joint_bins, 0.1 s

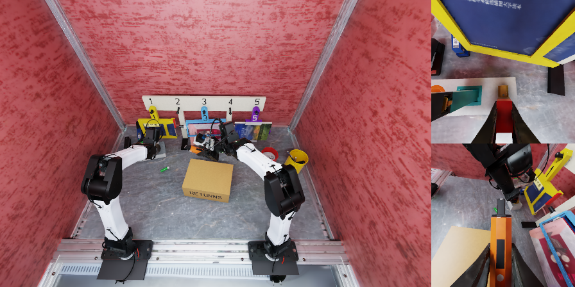R joints 26 104 82 -20 -43 -44, 379 11 205, 19 84 -52, 98 -10 19, 28. L joints -9 112 73 -12 -13 -17, 495 264 77, 63 13 -76, 20 -98 0, 20. Camera -125 -63 881, 63 0 -77, 1 -100 0

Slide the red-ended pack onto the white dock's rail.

128 128 128 128 128 128 0 128 128 128 128 128 128 0
